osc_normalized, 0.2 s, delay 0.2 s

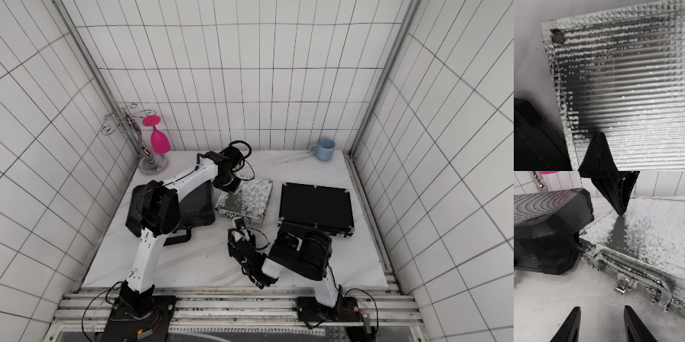R 257 18 57, 86 41 -32, 39 -91 -12, 41. L 440 50 79, 24 -5 -97, -38 -92 -5, 0. Camera -149 -82 881, 66 2 -76, 1 -100 -1

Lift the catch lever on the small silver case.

[0.006, -0.006, -0.019, 0.161, 0.114, -0.112, 0.13, 0.002, 0.000, 0.000, 0.000, 0.000, 0.000, 1.00]
